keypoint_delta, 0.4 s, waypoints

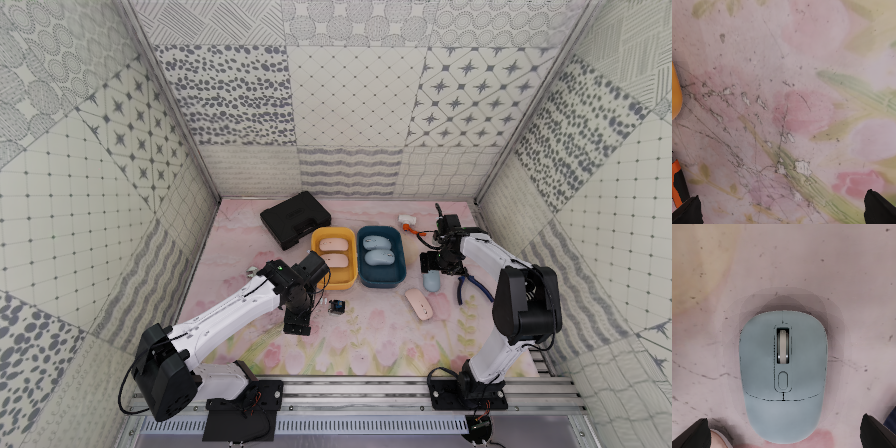R 348 821 462, 1 99 14, 100 0 -7, 85. L -79 748 288, 10 99 10, -10 11 -99, 92. Camera 883, 1 78 63, 100 -1 0

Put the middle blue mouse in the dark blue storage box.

R500500499504499502495499502 L494500492496500495496500505
